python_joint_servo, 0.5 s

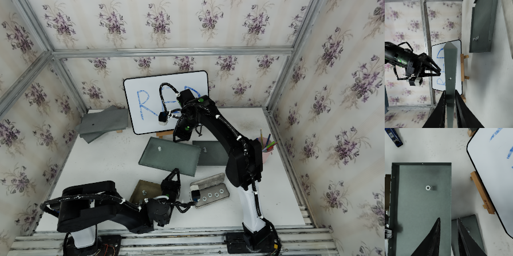R joints 29 122 121 -71 -21 -42, 376 -11 192, 9 48 -87, 97 -24 -2, 26. L joints -77 105 30 73 -61 89, 232 -13 146, 97 -25 -1, -1 2 -100, 12. Camera -146 -66 863, 65 -2 -76, -2 -100 0
right.servo_j([0.509, 2.122, 2.114, -1.235, -0.366, -0.728])
right.gripper.move(0.026)
left.servo_j([-1.339, 1.832, 0.524, 1.276, -1.063, 1.546])
left.gripper.move(0.012)

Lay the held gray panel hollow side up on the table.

right.servo_j([0.508, 2.108, 2.088, -1.216, -0.351, -0.716])
left.gripper.move(0.000)
